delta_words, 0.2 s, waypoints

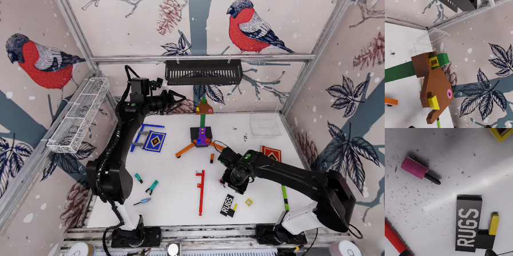R 165 775 308, -11 99 3, 87 11 -48, 55. L -53 496 574, 86 28 43, 41 -87 -26, 47. Camera 876, -1 76 65, 100 1 0

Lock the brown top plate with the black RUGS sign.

R right 11 down 7 near 10 tipnear 1 tipright 4 open 1 L open 1
